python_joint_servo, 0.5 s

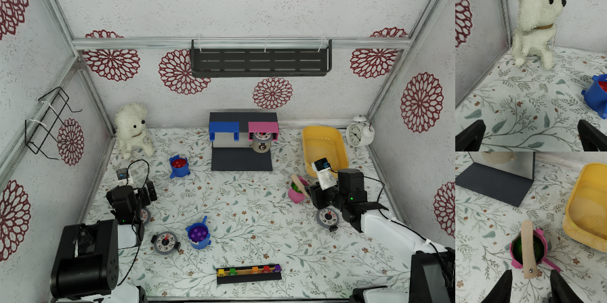R joints 5 77 37 -6 -13 -10, 359 -232 124, 72 28 -64, 37 -93 1, 43. L joints 8 91 23 45 -7 -3, 389 378 104, 90 23 -36, 26 -97 2, 95. Camera -124 62 897, 64 -1 -77, -2 -100 0
right.servo_j([0.079, 1.336, 0.652, -0.100, -0.234, -0.183])
right.gripper.move(0.043)
left.servo_j([0.134, 1.586, 0.408, 0.790, -0.124, -0.047])
left.gripper.move(0.095)

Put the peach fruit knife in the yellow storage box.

right.servo_j([0.103, 1.476, 0.743, -0.157, -0.234, -0.224])
